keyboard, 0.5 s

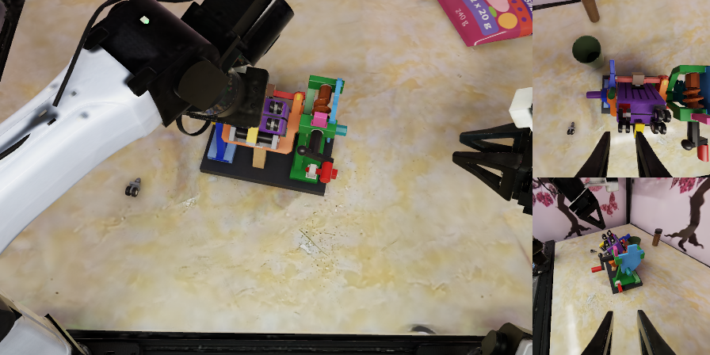R 247 483 251, -83 35 44, 48 3 88, 29. L -48 485 328, 8 88 48, 98 1 -20, 29. Camera 712, -1 91 41, 100 1 0

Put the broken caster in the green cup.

L> s1
